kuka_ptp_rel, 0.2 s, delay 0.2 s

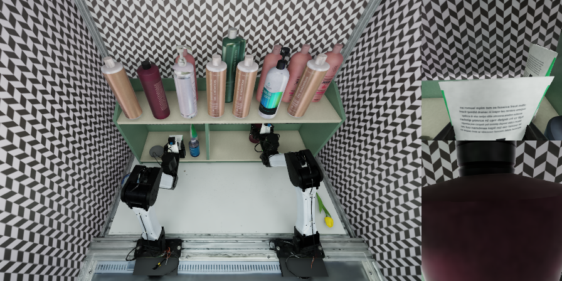R joints 11 128 71 66 5 0, 597 -203 188, 99 10 12, 10 -100 0, 77. L joints -8 107 37 70 -7 2, 477 261 167, 100 0 0, 0 -100 -2, 59. Camera -110 65 899, 63 1 -78, 0 -100 -1

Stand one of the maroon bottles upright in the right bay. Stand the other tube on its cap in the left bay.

R: PTP_REL {A1 -0.14, A2 0.01, A3 -0.04, A4 -0.62, A5 -0.04, A6 0.29}
R: GRIP(94.2)
L: PTP_REL {A1 0.00, A2 0.03, A3 0.04, A4 0.07, A5 0.00, A6 0.00}
L: GRIP(88.3)
